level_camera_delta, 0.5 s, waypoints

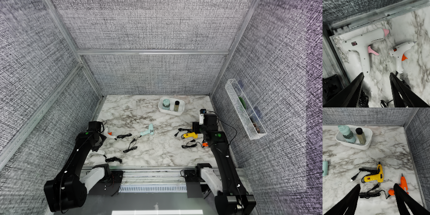R 253 674 396, 0 72 70, 100 0 0, 68. L -436 781 309, -34 92 21, 37 -8 93, 58. Camera 887, 0 78 63, 100 0 0

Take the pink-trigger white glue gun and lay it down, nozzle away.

R500500500500500500501 L551428543513583515507
